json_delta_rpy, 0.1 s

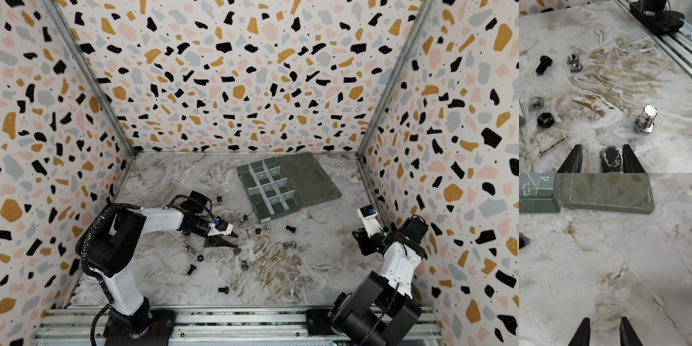R 246 -397 123, 68 24 -69, 33 -94 0, 25. L 240 33 79, -22 -88 -43, -96 27 -7, 32. Camera -131 -47 883, 65 -2 -76, -1 -100 1

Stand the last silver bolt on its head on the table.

{"left": {"position": {"x": -0.6, "y": 6.7, "z": 0.4}, "rotation": {"roll": 3.9, "pitch": -1.4, "yaw": -0.8}, "grip": 0.35}}
